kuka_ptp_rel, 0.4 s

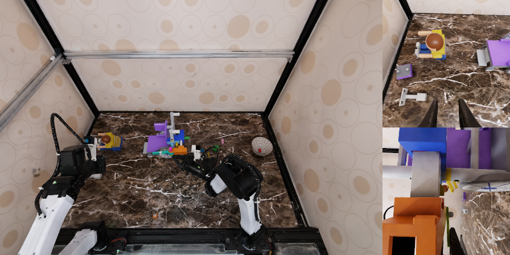R joints 36 116 32 85 -25 88, 326 12 131, 49 87 3, 5 0 -100, 9. L joints 3 49 45 -37 0 0, 276 324 209, 75 4 -66, 6 -100 0, 27. Camera -109 -58 888, 64 -1 -77, 0 -100 1

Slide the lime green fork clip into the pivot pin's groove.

R: PTP_REL {A1 -1.12, A2 -0.94, A3 -2.22, A4 1.48, A5 -1.03, A6 -0.01}
R: GRIP(8.4)
L: GRIP(26.7)
